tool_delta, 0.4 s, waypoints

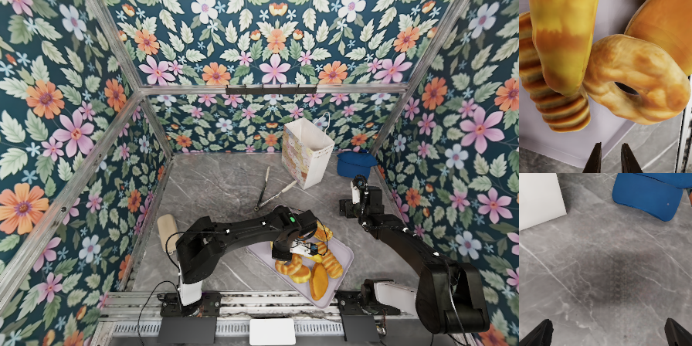R 377 761 457, 9 70 71, 99 -12 -2, 90. L 73 782 264, 2 100 -1, -16 0 -99, 17. Camera 881, -1 77 63, 100 1 0

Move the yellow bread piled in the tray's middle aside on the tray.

R500500500500500500499 L500500500500500500496
